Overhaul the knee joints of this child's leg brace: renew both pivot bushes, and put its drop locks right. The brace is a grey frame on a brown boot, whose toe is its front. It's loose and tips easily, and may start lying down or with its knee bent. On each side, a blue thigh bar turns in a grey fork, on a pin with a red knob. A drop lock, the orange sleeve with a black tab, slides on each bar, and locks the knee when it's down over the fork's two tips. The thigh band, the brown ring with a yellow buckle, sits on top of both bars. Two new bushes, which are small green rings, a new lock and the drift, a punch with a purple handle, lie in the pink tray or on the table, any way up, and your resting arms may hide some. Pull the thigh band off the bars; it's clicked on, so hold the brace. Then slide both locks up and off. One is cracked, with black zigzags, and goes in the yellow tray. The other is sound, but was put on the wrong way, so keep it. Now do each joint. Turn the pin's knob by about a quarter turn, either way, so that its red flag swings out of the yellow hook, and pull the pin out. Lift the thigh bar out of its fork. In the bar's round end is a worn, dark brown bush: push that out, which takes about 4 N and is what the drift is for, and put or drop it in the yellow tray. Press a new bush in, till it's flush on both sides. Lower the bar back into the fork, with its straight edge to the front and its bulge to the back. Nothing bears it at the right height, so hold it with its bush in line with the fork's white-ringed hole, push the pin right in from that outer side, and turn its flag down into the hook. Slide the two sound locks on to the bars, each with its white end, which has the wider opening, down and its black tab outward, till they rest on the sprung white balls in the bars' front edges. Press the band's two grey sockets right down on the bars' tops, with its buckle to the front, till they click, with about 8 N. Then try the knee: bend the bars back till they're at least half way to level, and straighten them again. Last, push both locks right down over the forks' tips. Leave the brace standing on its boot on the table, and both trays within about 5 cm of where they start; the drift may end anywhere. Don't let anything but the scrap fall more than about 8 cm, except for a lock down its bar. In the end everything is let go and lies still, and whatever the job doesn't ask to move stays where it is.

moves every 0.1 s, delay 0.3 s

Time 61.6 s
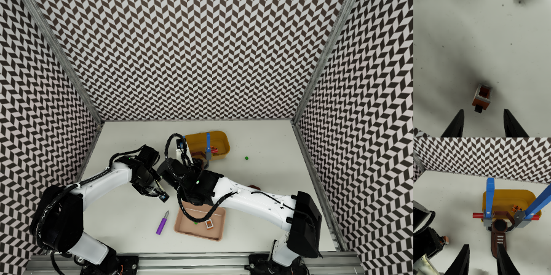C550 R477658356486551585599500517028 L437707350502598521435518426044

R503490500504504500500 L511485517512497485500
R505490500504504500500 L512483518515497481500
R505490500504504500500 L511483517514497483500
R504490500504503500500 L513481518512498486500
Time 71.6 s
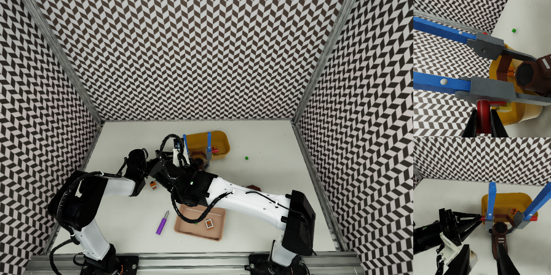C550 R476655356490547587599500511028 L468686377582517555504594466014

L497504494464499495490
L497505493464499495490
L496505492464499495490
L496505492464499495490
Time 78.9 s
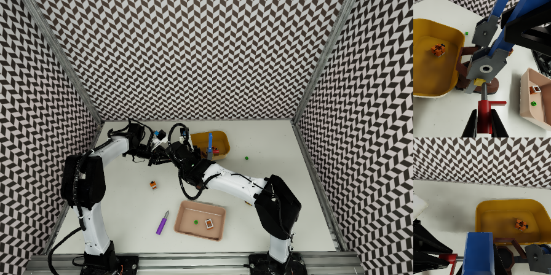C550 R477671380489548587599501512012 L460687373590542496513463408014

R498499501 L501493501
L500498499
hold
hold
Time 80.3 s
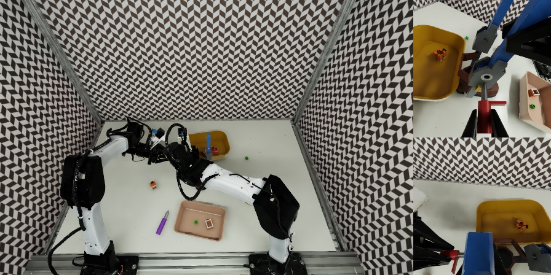C550 R476670380490548587599499511012 L460685374592540497513464408014

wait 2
L490501499
L479500498
L471503498503501502490
L470506498506503503490
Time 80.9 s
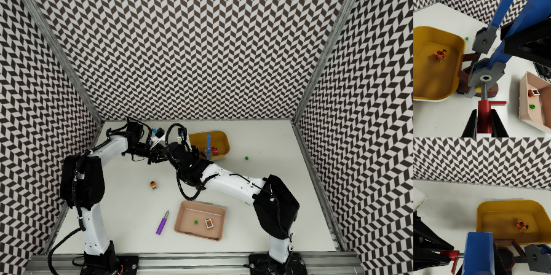C550 R476670380490547587599500511012 L460685374592540497513464407014

L478516501510506505490
L485529502512508507490
L494546505513510509490
L500558508513510511490
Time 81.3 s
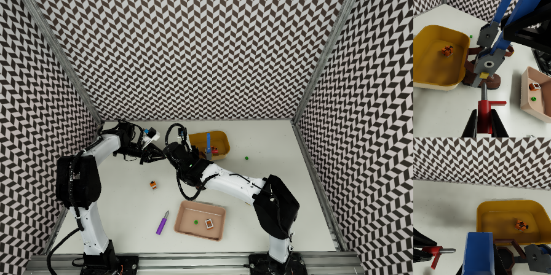C550 R476670380490547587599500511012 L451684375591541501514469406014

L503557509512509510490
L504559508512508510490
L505562506512508510490
L505560505510508509490
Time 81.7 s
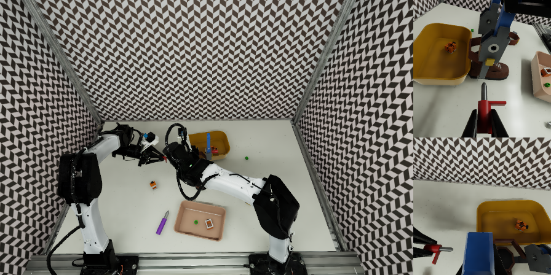C550 R476670380490547587599500511012 L449691376589546501509483402014

L503560504508506508490
L502558503506505507490
L501552500503503505490
L501546500501503504490
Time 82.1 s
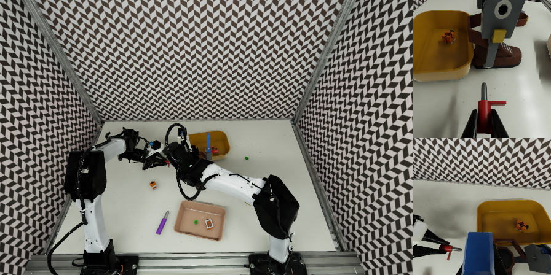C550 R476670380490547587599500511012 L450704378586551501504495400014

L501535498499502504490
L501527498499502504490
L501522496498502504490
L501522495497502503490
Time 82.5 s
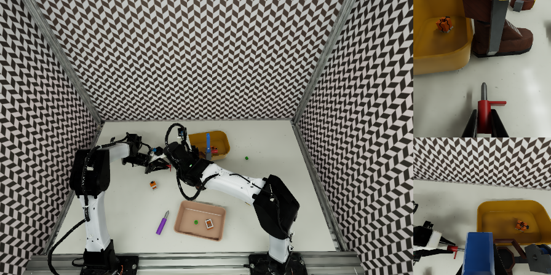C550 R476670380490547587599500512012 L450714379585553502502500400014

L501522494497502503490
L502521494497502503490
L501519495497501503522
L501512496498501502522
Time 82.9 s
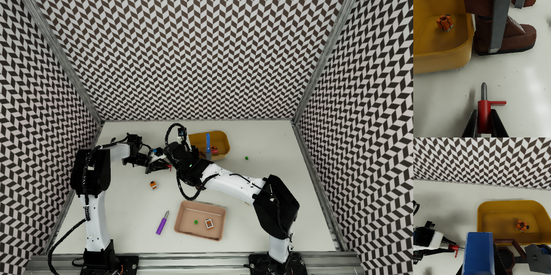C550 R476670380490547587599500512012 L450715380585553503502502400014

L500506498499500501518
L499502499
hold
hold
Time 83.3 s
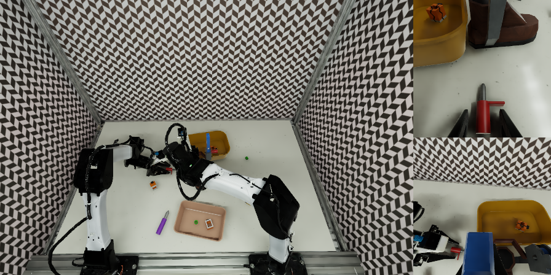C550 R476670380490547587599500512012 L450719378583555500500499400034

L500490500
L500480500
L501470502500499499500
L502461505501498498500
L506451511504494494527
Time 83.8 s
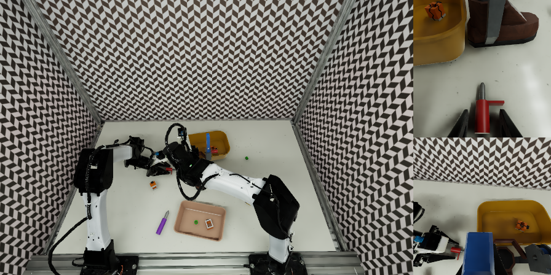C550 R476670380490547587599500512012 L450720378583555500500499400035

L511443515507491490527
L518439512507489485515
L524438508507490480500
L529440504506492478500
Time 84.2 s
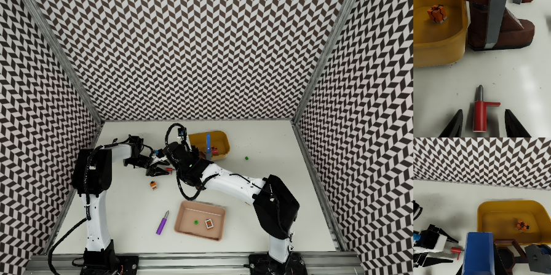C550 R476670380490547587599500512012 L450716378583555501503497400054

L530440502506494477500
L531442500507497477500
L531443497507499478500
L530447498508501480500
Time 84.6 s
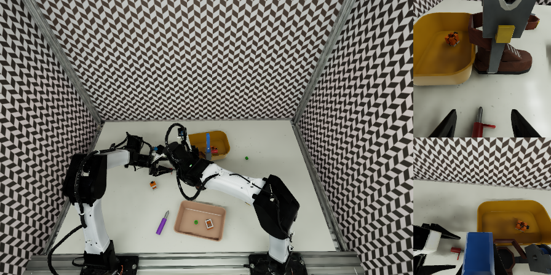C550 R476670380490547587599500512012 L456706377589544511513497401062

L529451499508502483500
L527456504509502487500
L525461506508501491500
L523468506507501493500
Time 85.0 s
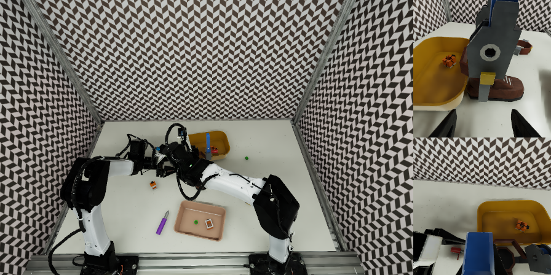C550 R476670380490547587599500512012 L464700374594531513516494401062

L522475507506500495500
L515479509506499497500
L508482511506498498500
L503484511506498498500
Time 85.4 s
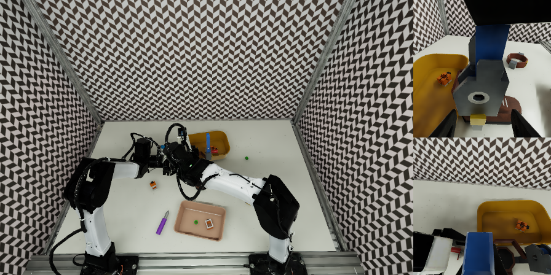C550 R476670380490547587599500512012 L474694374597522511513495401062

L502485511506498498500
L502485510506498498500
L502485510506499498500
L502487508505499498460
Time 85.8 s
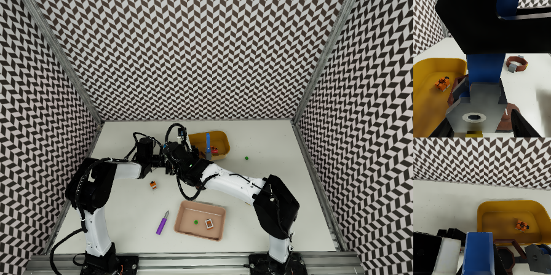C550 R476670380490547587599500512012 L476693374597522511513495401062

L501490505504499499460
L500495502502499499460
L501496500501501499461
L501496500501501499461
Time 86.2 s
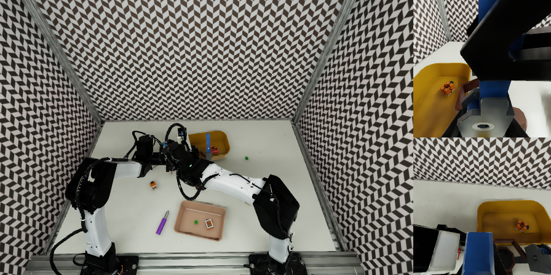C550 R476670380490547587599500512012 L476690376597520513514499401042

L501496499501501499461
R502493500 L501497499
R503485501 L501498499
R503477501 L501498499
R504471499 L501498499
R504468497 L501498499
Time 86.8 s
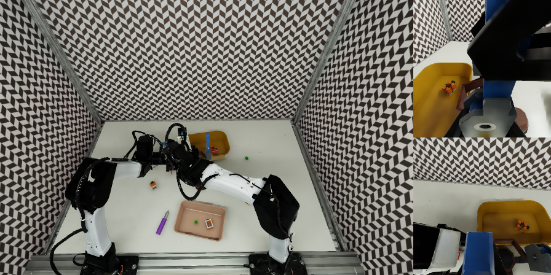C550 R475669380489547588599500512012 L476690376597520514515499401040

R505466496 L501498499
R506466495 L501498499
R506468494 L501498499
R508483493497500497490 L500497499
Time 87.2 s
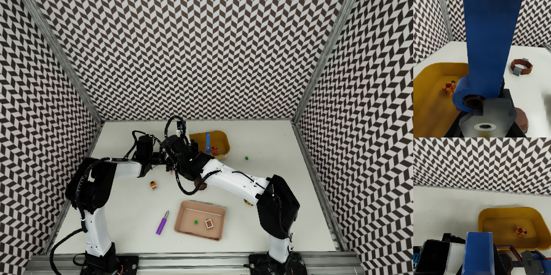C550 R475661382489546588599501512012 L476690376597520514515498401040

R510498492496500495490 L500496499
R510507492495501495490 L499496494
R510506493496501495490 L498496490
R510505494496501496490 L497496486
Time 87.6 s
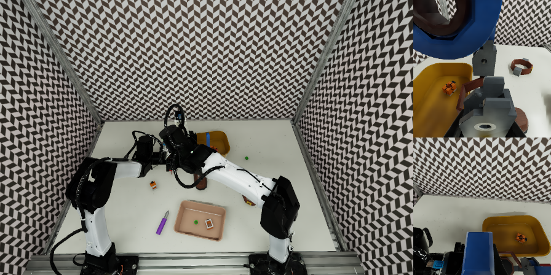C550 R474650382487544589599504513012 L476690376597520514515499401040

R509503494497501496490 L496496483
R508501495498501497490 L495496480
R506498496 L495496478
R505496497 L495496478
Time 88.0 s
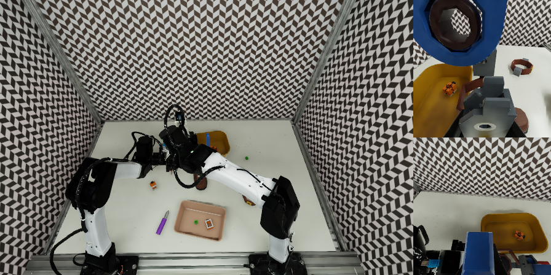C550 R475652382488546588599502513012 L476690376597519515515500401040

R504495498 L495495479
R502496499 L496496483
L498496488
L498495491
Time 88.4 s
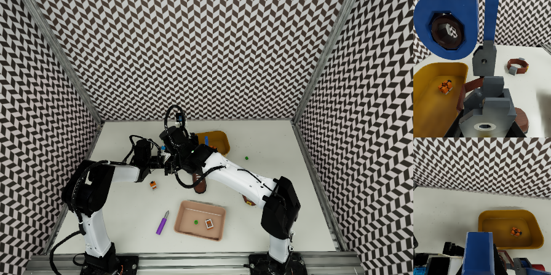C550 R476653381489548587599500512012 L475691372597519515515500401040

R500502501 L499495491
R500502501 L498495491500501500523
R500502500 L498496491500501500523
R500502500 L499496493500501500521
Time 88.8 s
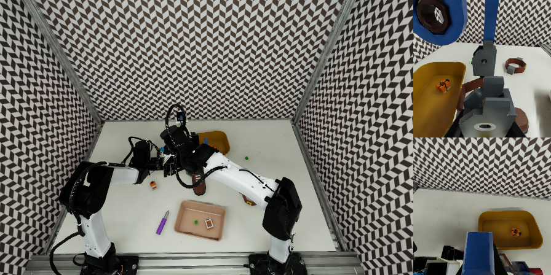C550 R476651380489548587599501512012 L475691370597519515515500401040

R499502500 L499501498
R499502500 L498509500497498502500
R499502500 L498511501496498502500
R499502500 L490510501497498502500
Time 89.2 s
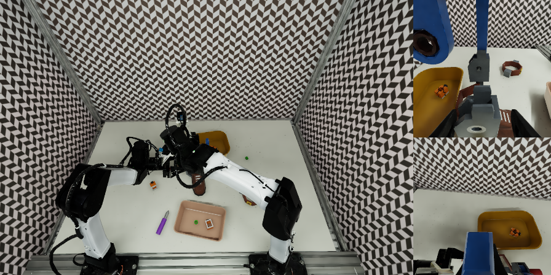C550 R477651380490547587599500512012 L475687368598517513512502401061

R499503500 L484508502497498502500
R499503500 L480507501498498502500
R499502500 L481503500
L484500498
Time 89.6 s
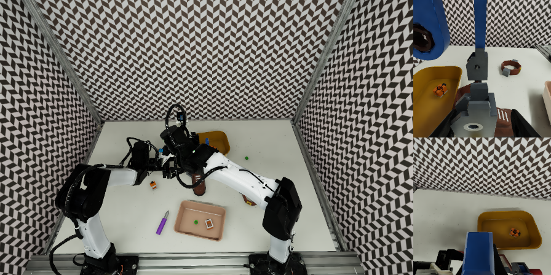C550 R477651380490547587599500512012 L474688367598518512512501401061

L488498497
L488498497
L488499498
L488499497
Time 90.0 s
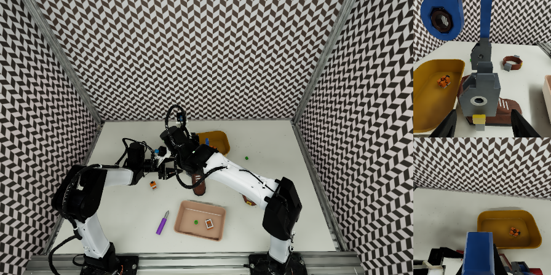C550 R477652380490548587599500512012 L470690367597520514515500401061

L488499497
L491499497
L494499498
L497499498
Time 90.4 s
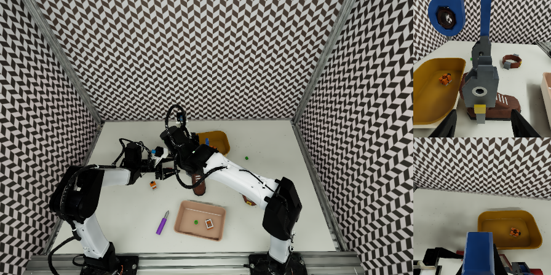C550 R477651380490547587599500512012 L466690367597520514515500401061

L497498499
L497498499
L497498499
L498498500
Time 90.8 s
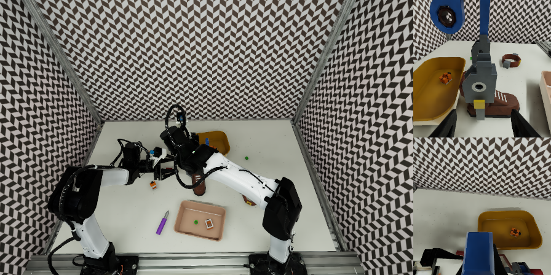C550 R477651380490547587599500512012 L465690366597520514514501401061

L499499500
hold
hold
R501490508499497503490 L493504489498496501500
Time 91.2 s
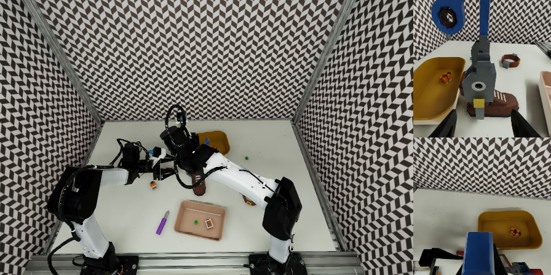C550 R477651380490547587599500512012 L465690366597520514514500401061

R503479515499495505490 L487508478497492503500
R505471524498491509490 L482511469496487505500
R509465531498489511490 L482509471497483506500
R507476524498490508490 L486507483499484506500
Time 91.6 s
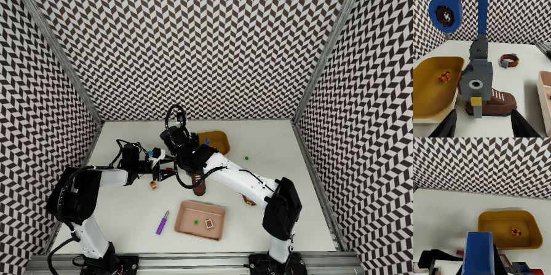C550 R476651381488548587599501513012 L464691363597520514515498401061

R505486525497487508490 L487509485497482507500
R504492528496484509490 L487510484496479508500
R501493523497485509490 L490510487496482507500
R506497530498485510490 L492508489496481507500
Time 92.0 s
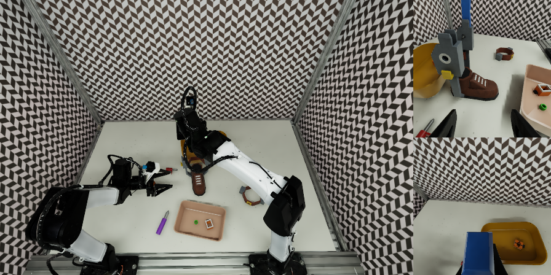C550 R480642389481545587598511516012 L459693351594525522524495403061

R503502531499483512490 L493509493494480508500
R499503529500483512490 L493512491492481507500
R502512531500484512490 L493511492492480507500
R501519529500483513490 L492514494491478508500
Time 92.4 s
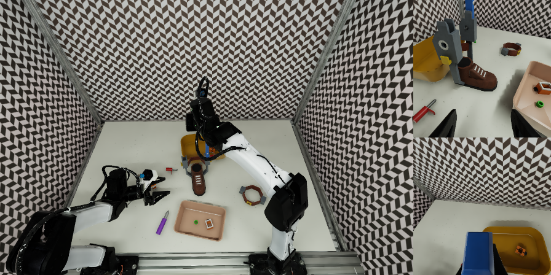C550 R485642398468547582595520525012 L456694343587531537540495409061

R500522528500482513490 L493515492490478508500
R499527527500483513490 L491514494491477508479
R498528525501483514490 L490515495490476508479
R496528521501482514490 L489517495490476508488
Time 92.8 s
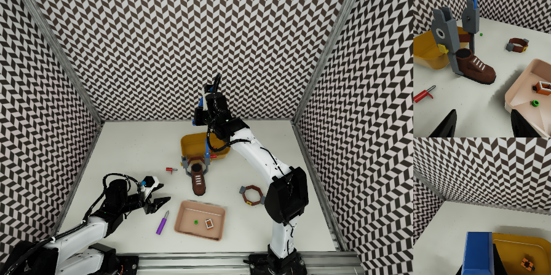C550 R489647408455545577589531533012 L457694337580537547552495415061

R493530518501483515490 L488517494490475508500
R492531515502483515490 L486518494491474509500
R491531511502484515490 L485517494491475508500
R487531507502484515490 L483517493492474509500
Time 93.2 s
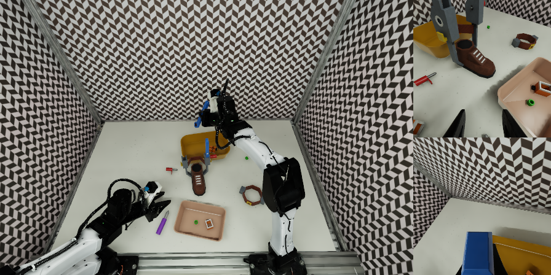C550 R491659416443542570581541541012 L458695332571545555564494423041

R485531503502485514490 L482516492493474508500
R485529501502486514490 L483512492495475508500
R482528496502486513490 L481509493497474507500
R482526494502487512490 L481505494498474506500
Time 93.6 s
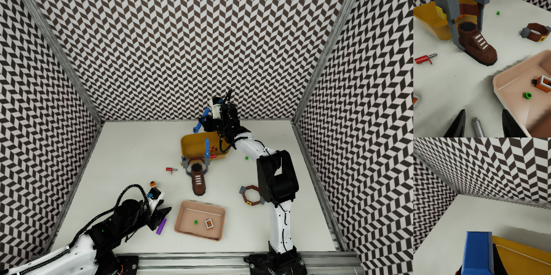C550 R489673420431536562571551548012 L458700325559554559574492433041

R484520493503489510490 L483500497500476504500
R486517493503490509490 L483497498501477503500
R489514494503492507490 L484499498502479503500
R490510494502493506490 L486498499503482503500
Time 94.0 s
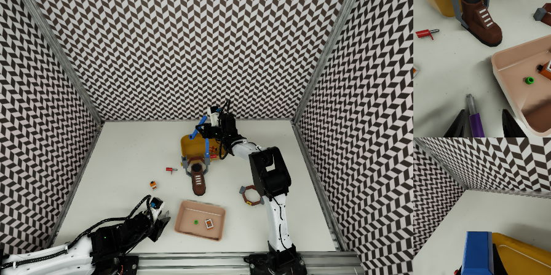C550 R485685419422530555561559553012 L457705318547563562582494443041

R492506495501494504490 L487498501503483502500
R493503495501495503490 L488496502504485501500
R494501495501495502490 L491496502504487501500
R495503495500495502490 L492495503505489501500
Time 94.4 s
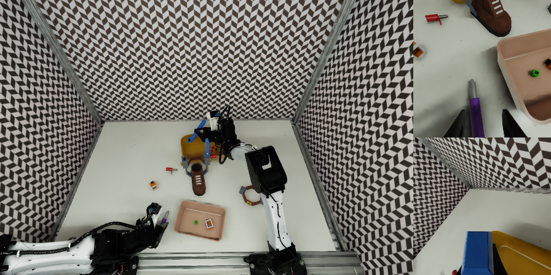C550 R483690419419525553556561556012 L454707313537567564588496453041

R495504495500495501490 L493495505505490501500
R495505495500495501490 L495496505506491501500
R496505496499496501490 L496497505506492501500
R497504497 L497498505506493501500
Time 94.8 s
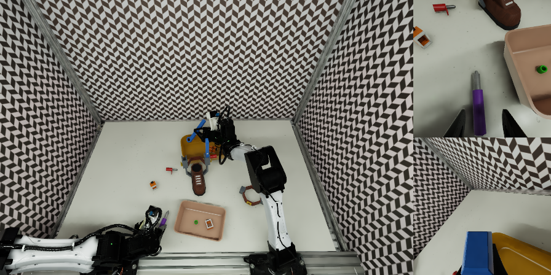C550 R483689419418523553555561557012 L452709311532569565591496459041

R499501499 L497495507506493500500
L497494508507494500500
R500498501 L497493508507495500500
R500498501 L497493508507495501500
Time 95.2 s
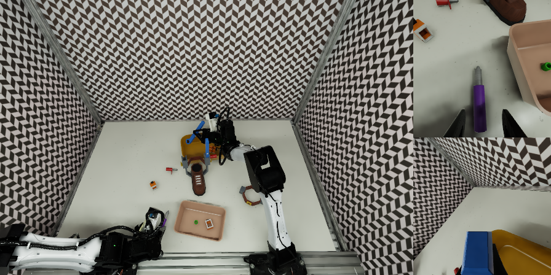C550 R482691418416523550552562559012 L452711310530569566592497462041

R501498502 L498493508507496501500
R501498502 L497493508507496501500
R501499502 L498493507506496501500
R500499501 L499493506505497500500
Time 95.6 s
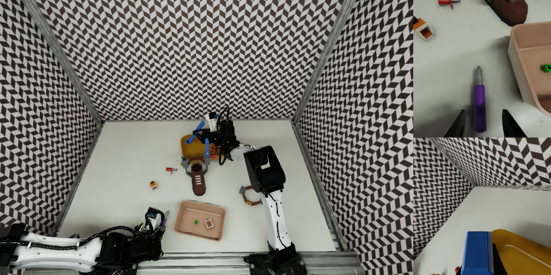C550 R481691417416523549551562559012 L452711310529569566593496463041

R500498501 L500494504503498499500
R501499501 L501496503
R501499501 L501498501
R500499501 L501499500
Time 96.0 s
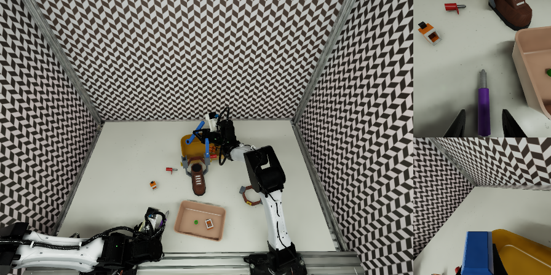C550 R481691417416523549551562559012 L451710312526567570594499466041

R500498501
R500499501
R500499501
R501499501
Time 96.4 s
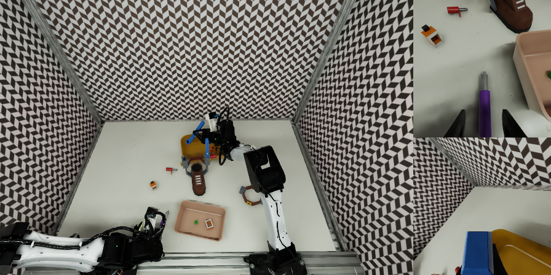C550 R481690418416523549552562559012 L451709312526565571594500466041

R500499501
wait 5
L501508503
L502516505500500501500
L502523506
L501529505499501503500
L502525504
L504519503
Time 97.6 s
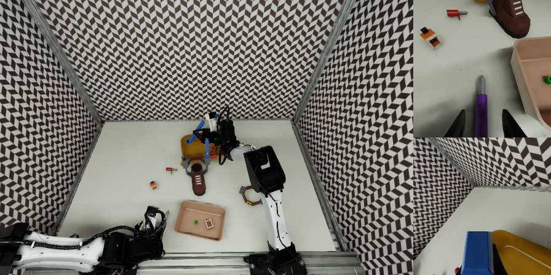C550 R481690418416523550552562559012 L452710314526564572595497468041

L505515503499502498500
L503515502
L501513501
L500509499
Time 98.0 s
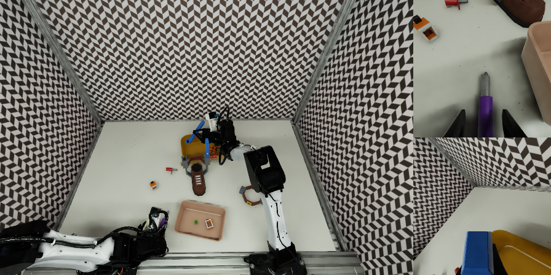C550 R481690418416523550552562559012 L452717315523565572595501468041

L499507498
L497507498
L495508498498502502500
L494509497498502503500
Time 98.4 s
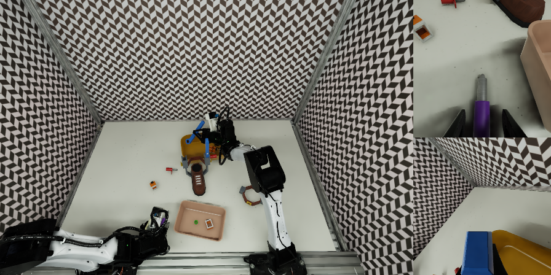C550 R481690418416523550552562559012 L453718316525565572595499468041

L495508498498501502460
L498504498499501501460
L499502499500500501482
L499502499500500501484
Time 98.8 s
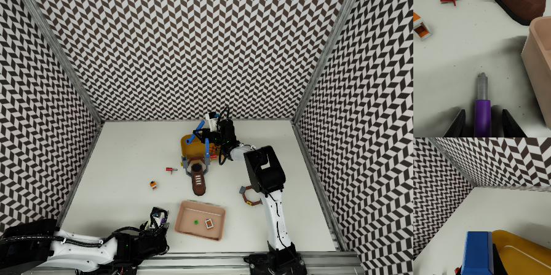C550 R481690418416523550552562559012 L453720316525565571594499467030

L499502499500500501484
L498502499499500501484
L498502499
L498502499
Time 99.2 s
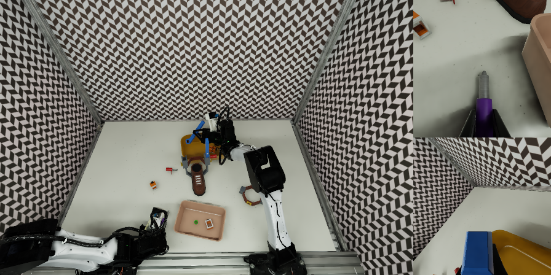C550 R481690418416523550552562559012 L453720316525565571594499467018

L499492500
L499483501498500500490
L502477507495499496490
L506474514493498493490
L508478522489498490490
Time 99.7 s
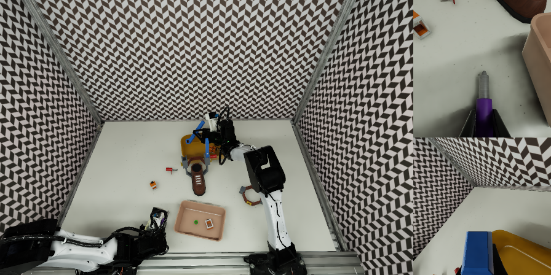C550 R481690418416523550552562559012 L453720316525566571594499467018

L511481527485500487490
L515480533483501483490
L520477536483503480490
L523480524489506484490
